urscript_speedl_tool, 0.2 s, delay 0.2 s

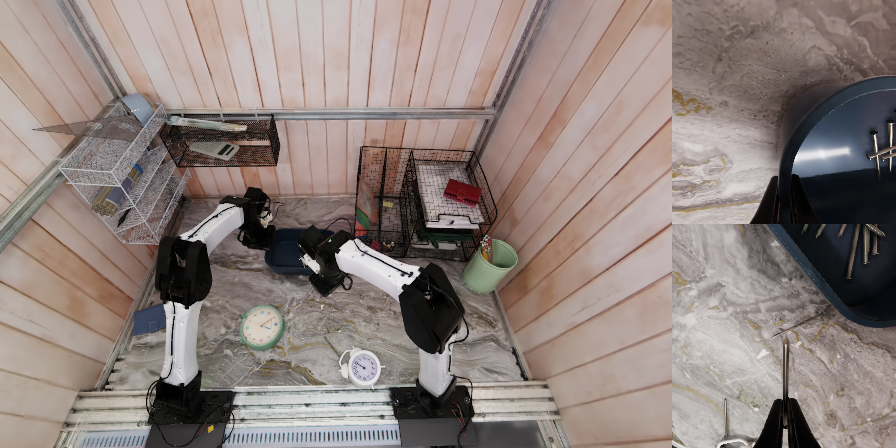R -28 780 404, -9 99 13, 72 -2 69, 2. L -235 827 576, 18 98 12, 98 -18 -5, 5. Camera 882, 0 77 63, 100 1 0

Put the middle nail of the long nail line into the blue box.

speedl(in_tool([0.132, 0.064, 0.005, -0.01, 0.23, 0.16]), a=5) # right
rq_move(255) # right
speedl(in_tool([-0.002, 0.000, -0.001, 0.00, 0.00, 0.00]), a=5) # left
rq_move(255) # left
